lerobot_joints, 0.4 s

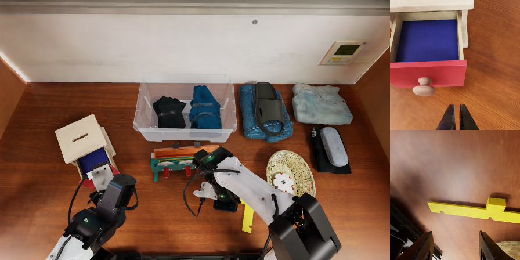R joints 36 99 65 -80 7 -39, 174 -143 89, -25 -33 -91, 95 -25 -18, 35. L joints -26 49 29 -34 -39 -43, 242 250 136, 67 38 -64, 49 -87 0, 5. Camera 60 -15 820, 47 -1 -88, 0 -100 1
{"right_j1.pos": 36.2, "right_j2.pos": 98.6, "right_j3.pos": 65.1, "right_j4.pos": -79.9, "right_j5.pos": 6.7, "right_j6.pos": -39.3, "right_grip.pos": 36, "left_j1.pos": -26.2, "left_j2.pos": 49.1, "left_j3.pos": 28.9, "left_j4.pos": -34.3, "left_j5.pos": -39.3, "left_j6.pos": -42.6, "left_grip.pos": 5}

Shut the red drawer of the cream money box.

{"right_j1.pos": 34.6, "right_j2.pos": 97.2, "right_j3.pos": 63.3, "right_j4.pos": -79.0, "right_j5.pos": 18.7, "right_j6.pos": -37.3, "right_grip.pos": 38, "left_j1.pos": -9.8, "left_j2.pos": 42.7, "left_j3.pos": 22.8, "left_j4.pos": -34.6, "left_j5.pos": -25.3, "left_j6.pos": -32.2, "left_grip.pos": 5}
